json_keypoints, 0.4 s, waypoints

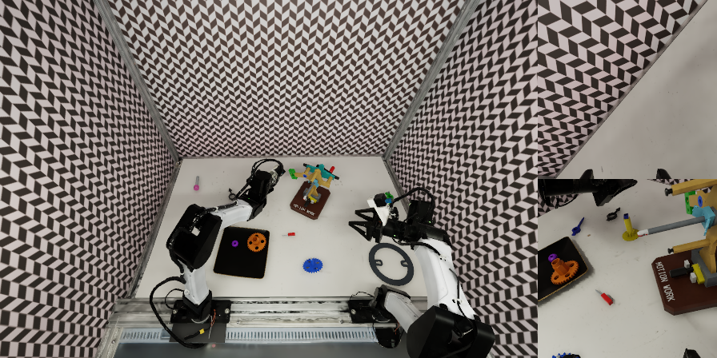R 242 -227 211, 50 79 -35, 78 -59 -20, 56. L 485 103 160, 94 -1 -34, -28 -61 -75, 35. Camera -120 56 881, 63 1 -78, 0 -100 -2
{"right": {"points": [182.0, -321.8, 253.3, 212.6, -204.5, 219.3, 272.3, -249.5, 203.7]}, "left": {"points": [372.3, 103.7, 201.2, 477.5, 86.3, 139.8, 492.6, 119.3, 180.4]}}

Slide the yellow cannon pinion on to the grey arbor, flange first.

{"right": {"points": [181.7, -321.7, 252.9, 212.3, -204.3, 219.1, 272.0, -249.1, 203.5]}, "left": {"points": [390.9, 150.4, 218.8, 493.0, 116.2, 159.1, 509.4, 160.9, 186.9]}}
